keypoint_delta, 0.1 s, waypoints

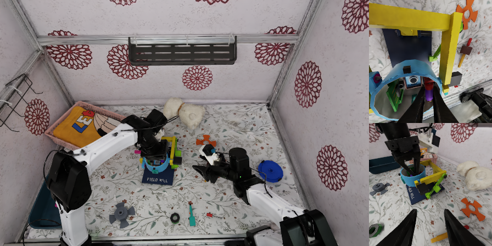R 57 745 425, -77 38 51, 55 -1 84, 50. L -95 758 455, 28 96 8, 96 -28 -9, 13. Camera 900, 0 76 65, 100 0 0

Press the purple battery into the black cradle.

R500500500496499496502500503 L500500500512496499488504501
